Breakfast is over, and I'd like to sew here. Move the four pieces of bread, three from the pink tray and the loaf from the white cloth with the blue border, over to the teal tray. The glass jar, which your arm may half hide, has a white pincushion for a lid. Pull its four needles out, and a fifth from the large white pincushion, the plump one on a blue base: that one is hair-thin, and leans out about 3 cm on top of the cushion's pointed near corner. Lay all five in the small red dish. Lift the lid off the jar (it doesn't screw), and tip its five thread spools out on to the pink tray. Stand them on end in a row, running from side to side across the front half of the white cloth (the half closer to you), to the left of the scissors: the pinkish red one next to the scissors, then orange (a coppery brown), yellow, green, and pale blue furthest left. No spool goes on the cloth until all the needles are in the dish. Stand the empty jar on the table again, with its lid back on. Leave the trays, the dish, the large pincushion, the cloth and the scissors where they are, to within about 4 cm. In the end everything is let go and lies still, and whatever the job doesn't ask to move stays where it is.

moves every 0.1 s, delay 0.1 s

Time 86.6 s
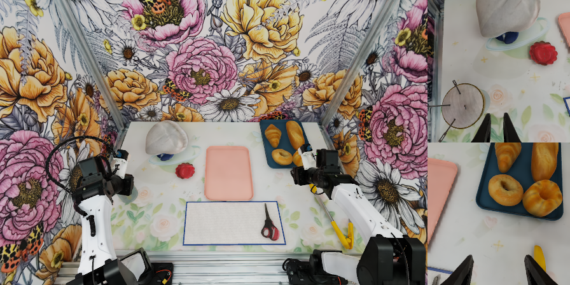C550 R583687371487576563598501519059 L415674354509576564598505480015

L478495479495511498500
L483496485497511498500
L488497489498510498500
L492496492500509498500
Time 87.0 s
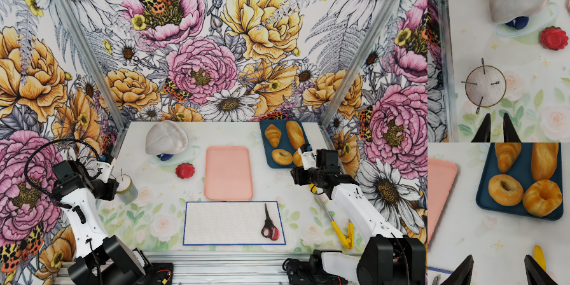C550 R583687371487576563598501519059 L404675349511580559597504476015

L494493494501507498500
L496492496502506498500
L498492497502505498500
L499492497502504497500
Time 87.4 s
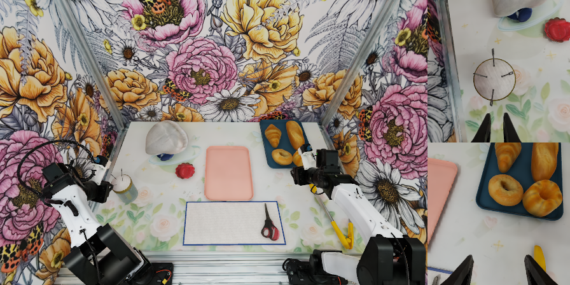C550 R583687371487576563598501519059 L400676348512581557596504473015

L499492497502504497500
L499492498502503497500
L499492498502503497500
L501492499502503497500
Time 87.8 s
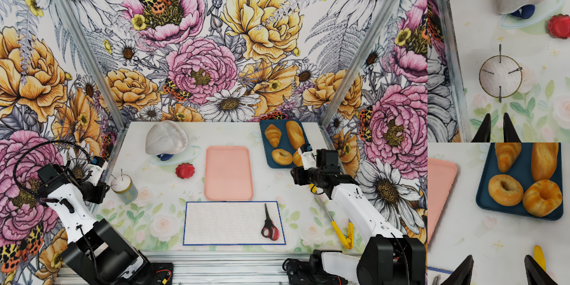C550 R583687371487576563598501519059 L397677347512582556596505472015

L503490499502503497500
L506490499502503497500
L507490498502502496500
L507491498502502496500
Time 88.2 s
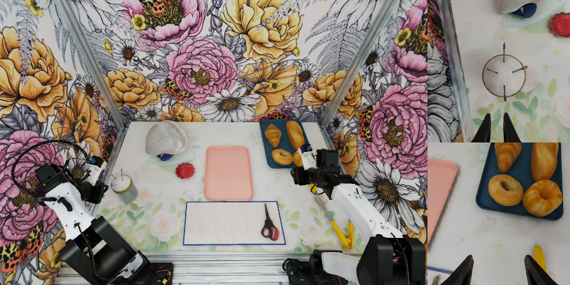C550 R583687371487576563598501519059 L396677347512582556596505472015

L507491498502502496500
L506492499502502497500
L505495499502501498500
L504498499
